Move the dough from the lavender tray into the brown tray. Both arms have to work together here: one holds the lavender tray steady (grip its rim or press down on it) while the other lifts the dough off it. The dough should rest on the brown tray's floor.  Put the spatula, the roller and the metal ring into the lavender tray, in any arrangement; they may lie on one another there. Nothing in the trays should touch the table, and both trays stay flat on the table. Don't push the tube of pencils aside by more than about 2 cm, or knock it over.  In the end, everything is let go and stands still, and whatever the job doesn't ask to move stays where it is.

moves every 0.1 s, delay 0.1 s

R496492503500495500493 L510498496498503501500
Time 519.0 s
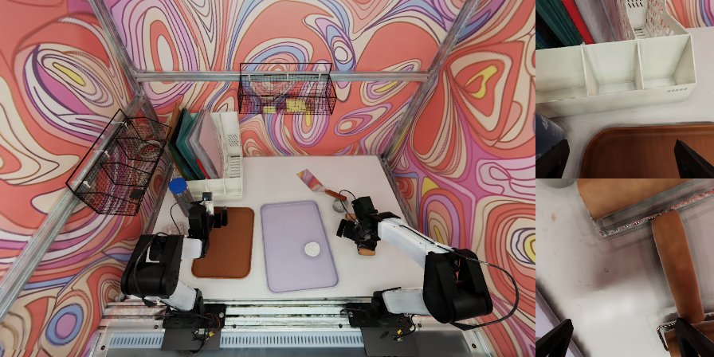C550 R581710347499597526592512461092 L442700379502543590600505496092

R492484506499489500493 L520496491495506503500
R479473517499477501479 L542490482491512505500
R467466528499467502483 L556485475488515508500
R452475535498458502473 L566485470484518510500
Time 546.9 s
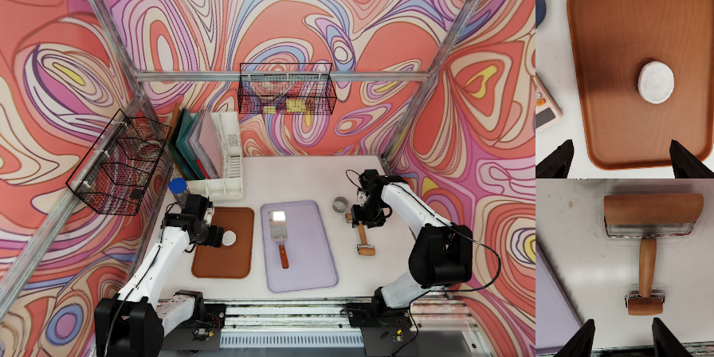C550 R590694351502600498600498492053 L445692339503596529599500489084

R514501512501491502500
R502496510503492503500
R496495507503494503500
R496496505502496503500
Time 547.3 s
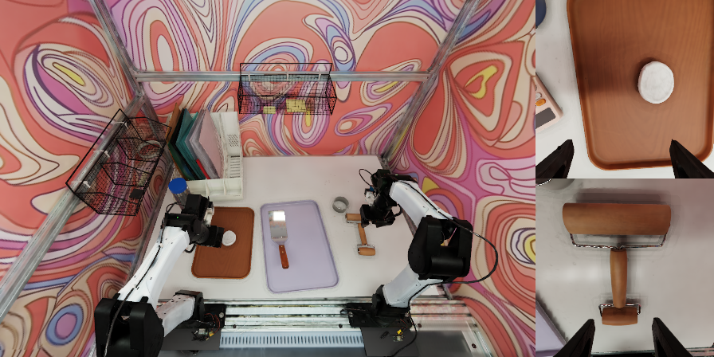C550 R598696353502600497600498497053 L445692339503596529599500489084

R495496504502497503500
R495496504501497503500
R495496504501498503500
R496497503
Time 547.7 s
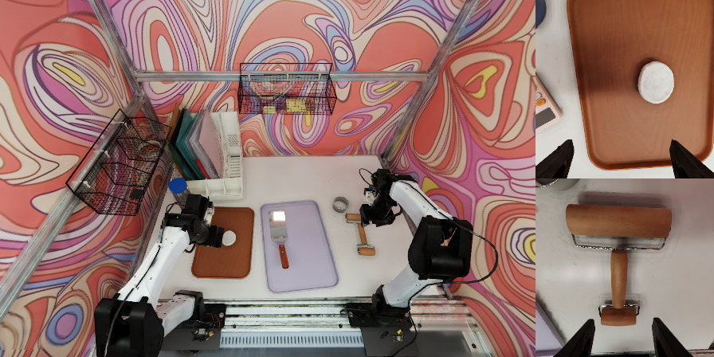C550 R598696354502600498600498499053 L445692339503596529599500489084

R497499500
R498501498
R499501498
hold
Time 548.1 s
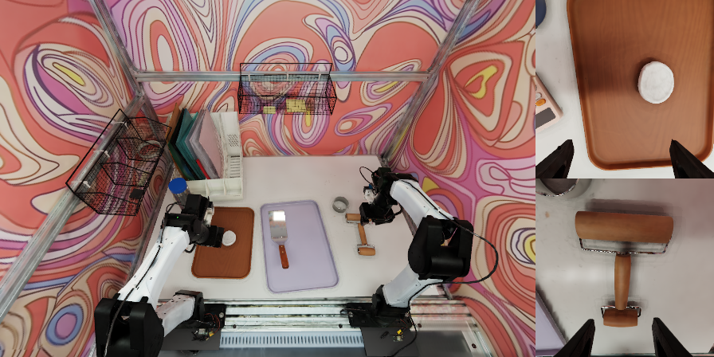C550 R597695355501600499600499500053 L445692339503596530599500489084

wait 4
R499512502500502500500
R497524504500504500500
R497544504500505500500
R496559503500505500500
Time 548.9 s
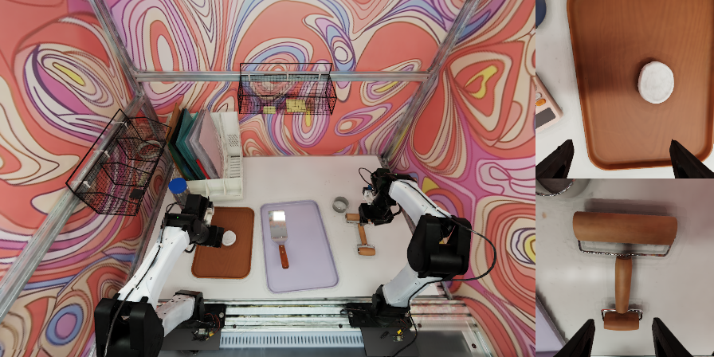C550 R597699355500600498600500499053 L445692339503596530599500489084

R496553504501504500500
R497539508504503500500
R497519510506501499500
R497509508505501499500
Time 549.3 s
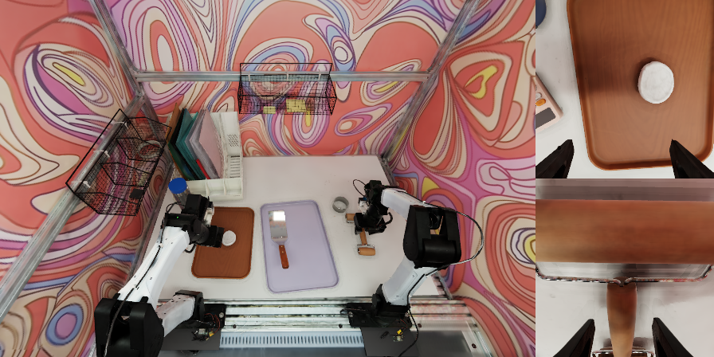C550 R597714355500600495600500496053 L445692339503596530599500489084

R497505504
R497505500
R498505498
R498505497
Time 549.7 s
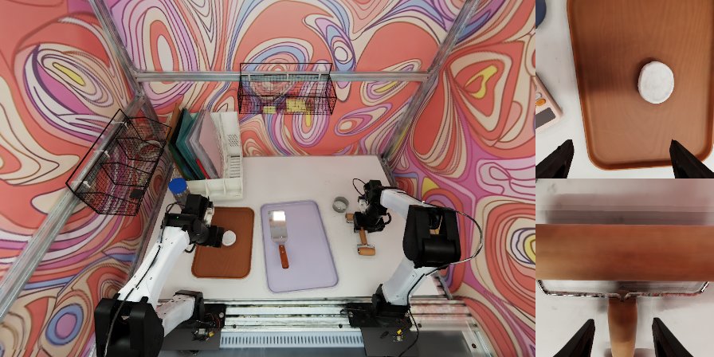C550 R596714357500600498600500495053 L445692339503596530599500489084

R498504497
R499503497
hold
hold
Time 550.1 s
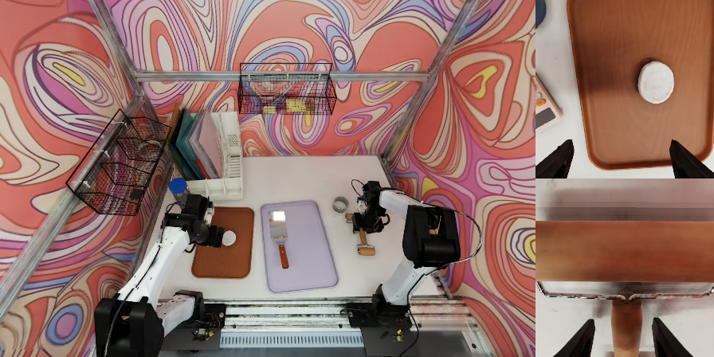C550 R596715356500600498600500495053 L445692339503596530599500489084

hold
hold
hold
R500500500500500500460
R500500500500500500460
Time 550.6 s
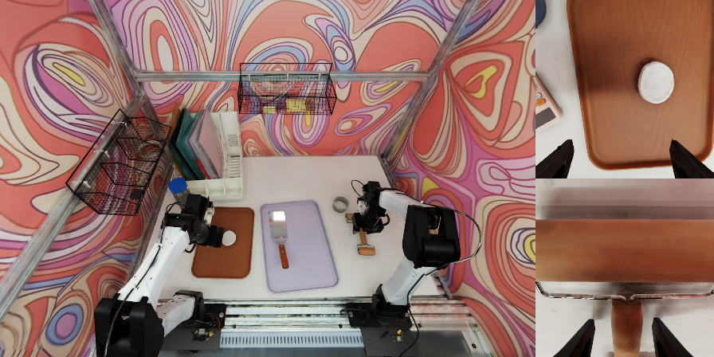C550 R596715356500600498600500495044 L445692339503596530599500489084

R500500500500500500466
R500500500500500500479
R500500500500500500479
R500500500500500500479
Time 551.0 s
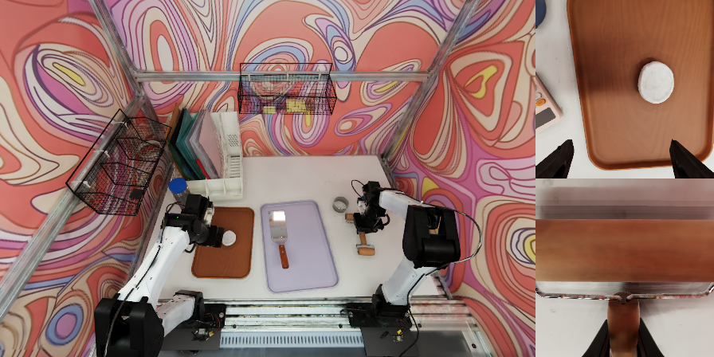C550 R596715356501600498600499495023 L445692339503596530599500489084

R500489500
R500478500
R490458497500498500490
R481439496502496500490
R457446489503494500490
R440461479503495501490
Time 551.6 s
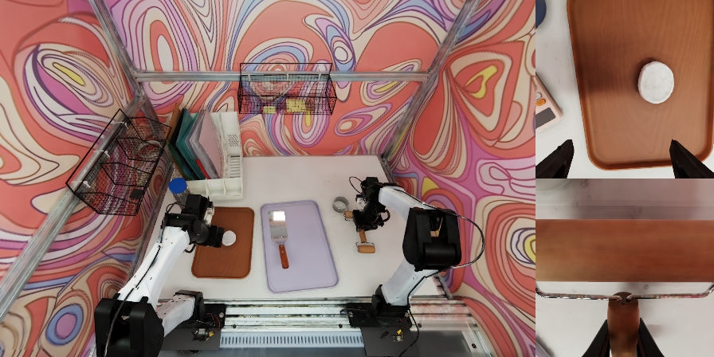C550 R593710356500600496600499497023 L445692339503596530599500489084

R428482468500496500490
R427493466498499500490
R429496468499501500490
R430495472501503501490
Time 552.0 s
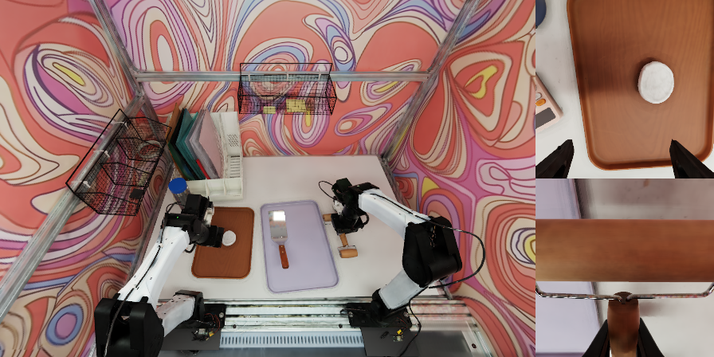C550 R567702347501600498599499511023 L445692339503596530599500489084

R432503475501503501490
R432511478501503501490
R451524490502505501490
R469531500503506503490
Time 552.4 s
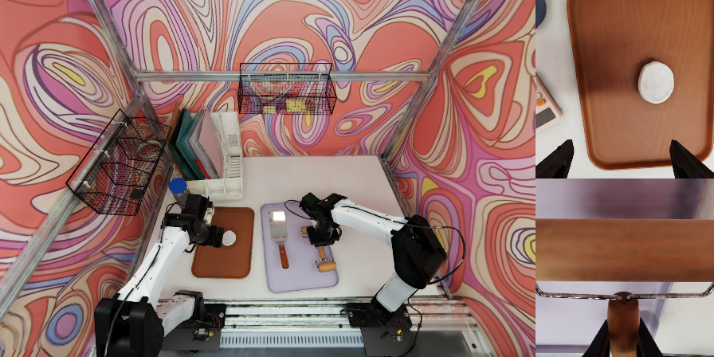C550 R548704337504600496599497516023 L445692339503596530599500489084

R486526507504507503490
R495521508503506503490
R496509509503504503490
R496502509503502503490
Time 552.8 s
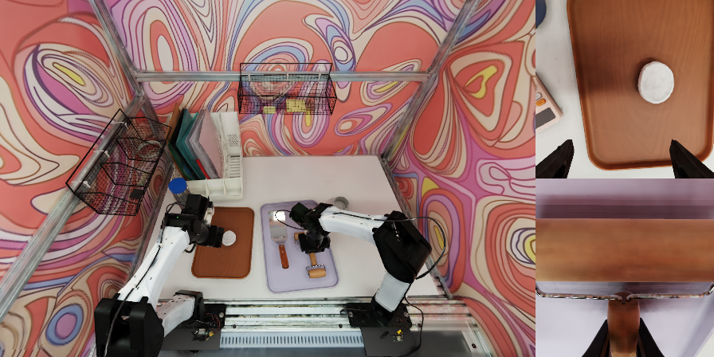C550 R541714335503600496599497512023 L445692339503596530599500489084

R498500506502502502490
R499500504
R500499504
R501499504
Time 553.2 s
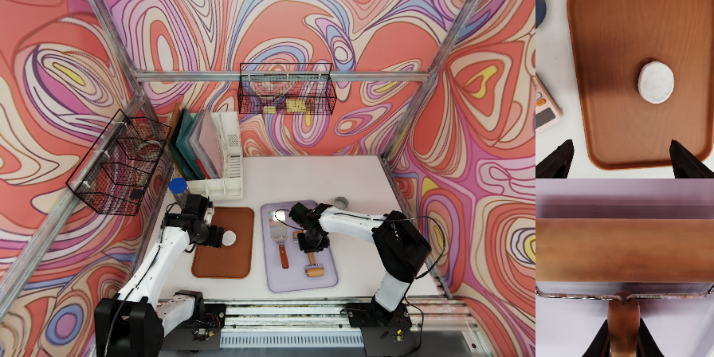C550 R540715336502600498599499511023 L445692339503596530599500489084

R500499503
R500499503
R500499503
R499499502
R499499502
hold
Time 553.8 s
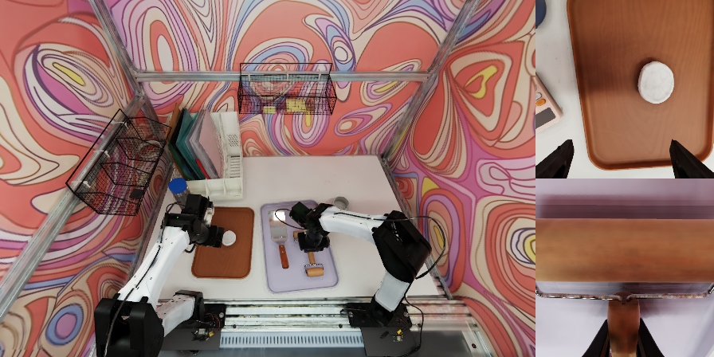C550 R540715336501600498599499510023 L445692339503596530599500489084

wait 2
R499499501501499500526
R499498501501499500526
R500486501501500500522
R501474499
R507452507
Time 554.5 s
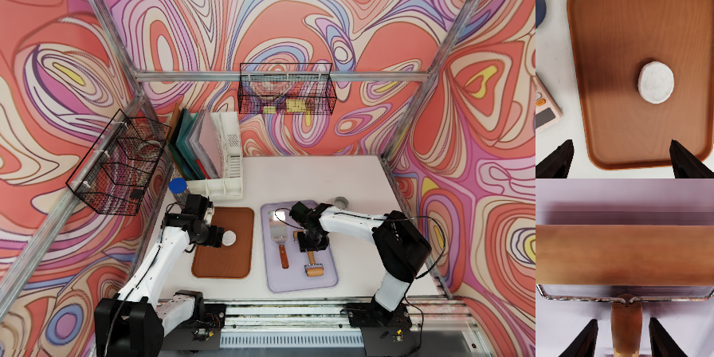C550 R540714337500600499600500510047 L445692339503596530599500489084

R513433514
R533443533499499499514
R550464546498498497514
R562487552495496495517
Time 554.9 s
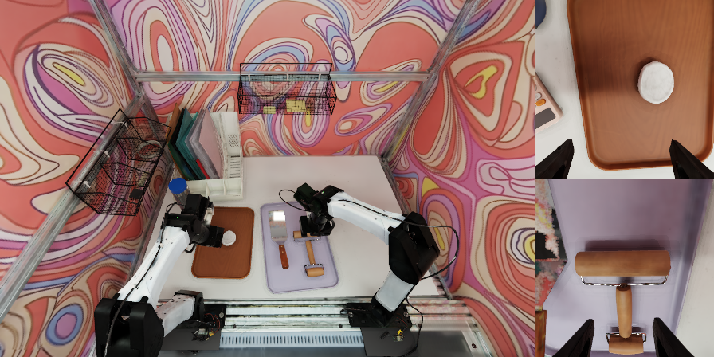C550 R542697348496600503600503506057 L445692339503596530599500489084

R561498553494493494510
R556501555494491495515
R553499557495490497510
R551497557496490498514
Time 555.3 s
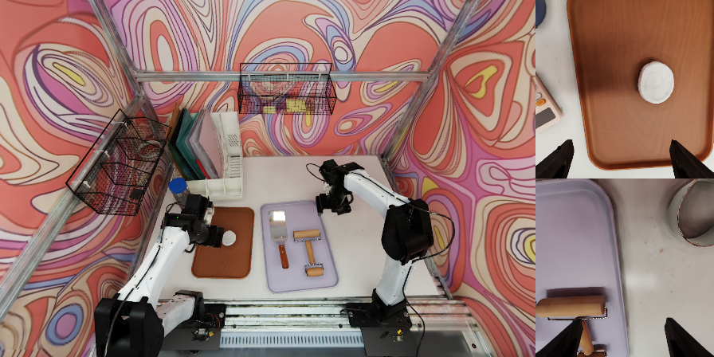C550 R560695366499600502600501502075 L445692339503596530599500489084

R549497553496491498509
R537499537495491498508
R527501522494492499500
R513502503493493499500
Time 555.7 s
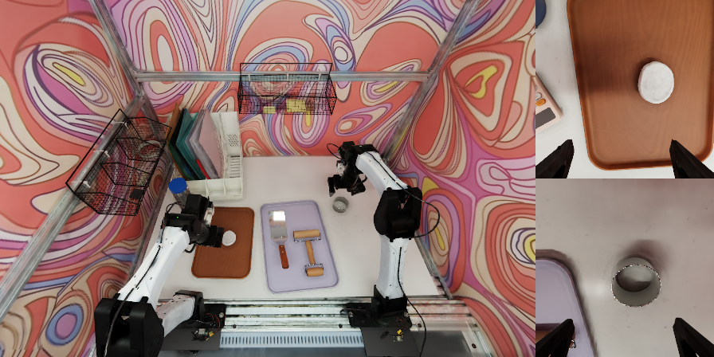C550 R578694390500600505600500504091 L445692339503596530599500489084

R503502493493493499500
R499503490493495500500
R498503492495496500500
R498503494496497500500
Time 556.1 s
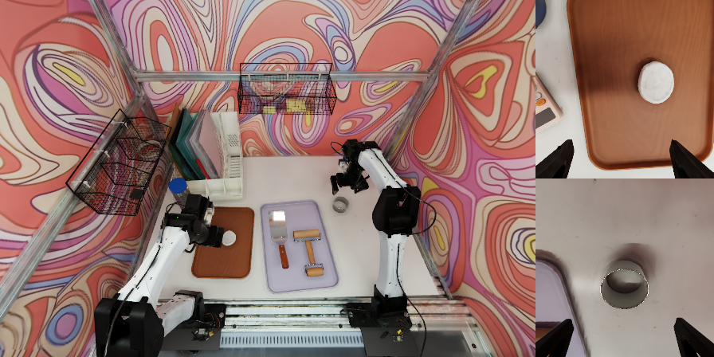C550 R581694391500600502600500507091 L445692339503596530599500489084

R498503494496497500500
R498503495496498500500
R498503497497498500500
R498501499
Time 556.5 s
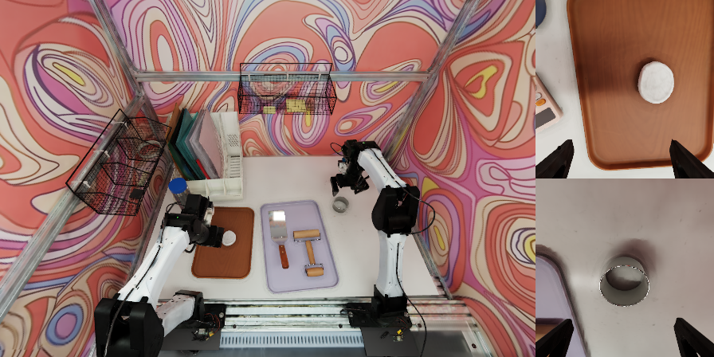C550 R581694390500600499600500509091 L445692339503595530599500489084

R498500499
R498499500
R498499501
R498499501
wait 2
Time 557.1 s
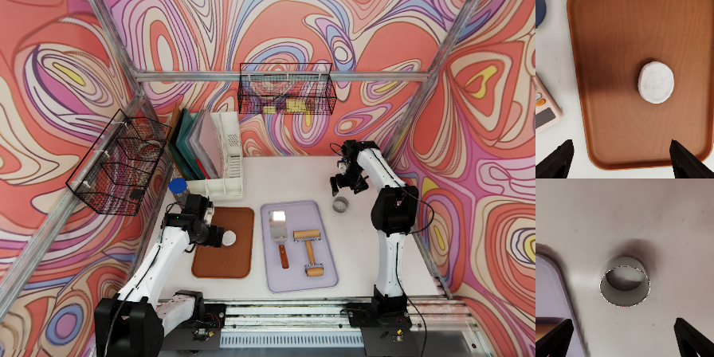C550 R580695390500600498599500510091 L445692339503595530599500489084

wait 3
R500512499
R500525498
R500545496
R499555499
R499544505505500501500
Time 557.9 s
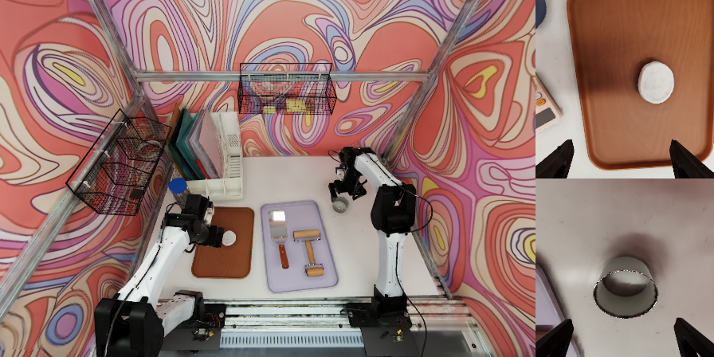C550 R581702388501600494599500510091 L445692339503595530599500489084

R498532510507500501500
R498516512507500501500
R499508509505500500500
R499505504
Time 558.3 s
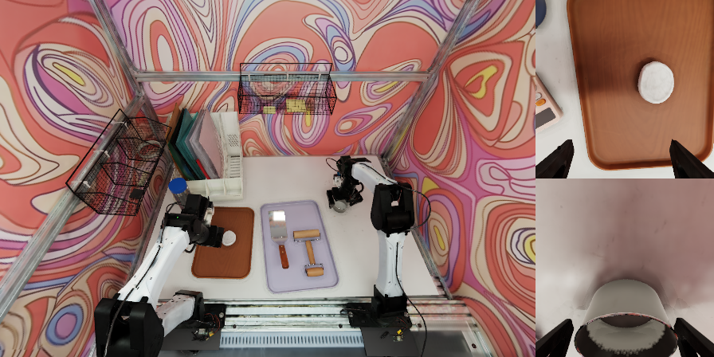C550 R581714388501600496599500510091 L445692339503595530599500489084

R500504500
R500504498
R500504498
R500503498
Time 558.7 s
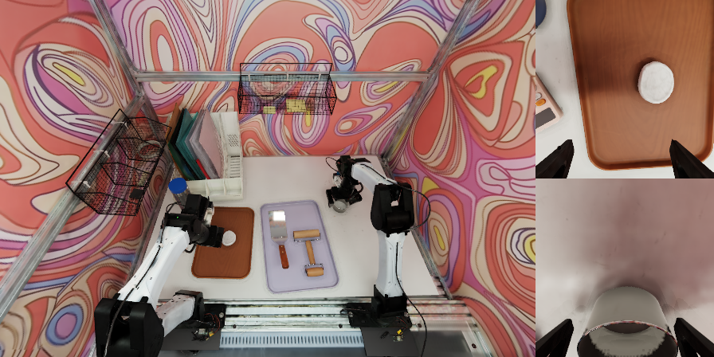C550 R580714389501600498599500511091 L445692339503595530599500489084

R500502499
hold
hold
hold
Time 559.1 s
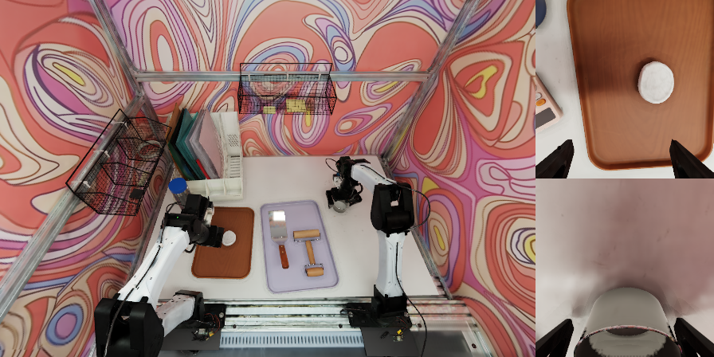C550 R580715389501600498599500511091 L445692339503595530599500489084

hold
R500499500500500500493
R500499500500500500493
R500499500500500500486
R500499500500500500486
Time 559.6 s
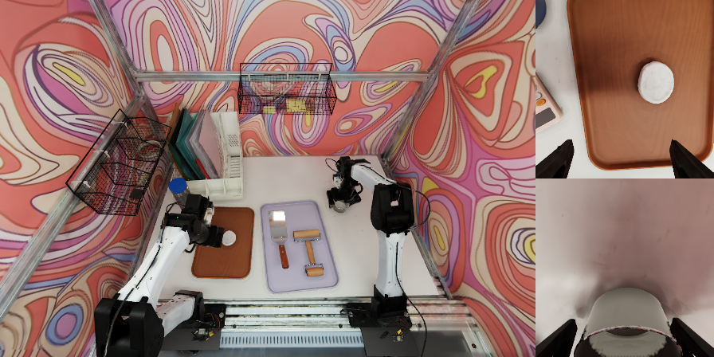C550 R580715389501600498599500511085 L445692339503595530599500489084

R500499500500500500486
R500499500500500500486
R500499500500500500486
R500499500500500500486
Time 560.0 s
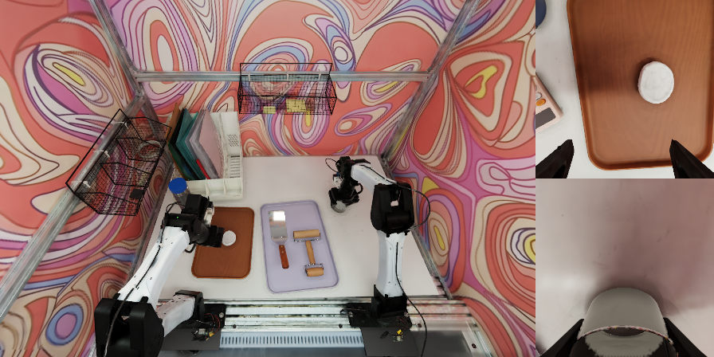C550 R580715389501600498599500511067 L445692339503595530599500489084

R500499500500500500493
R500499500500500500493
R500489500500500500493
R500479500
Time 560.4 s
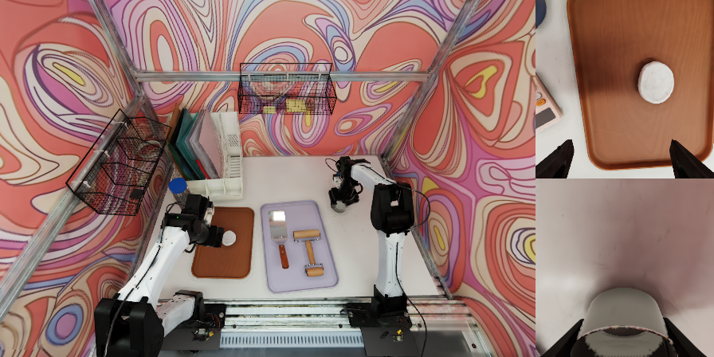C550 R580715389501600498599500511066 L445692339503595530599500489084

R489461498501496501490
R478447495501492501490
R454455486501490500490
R437467478501488500490
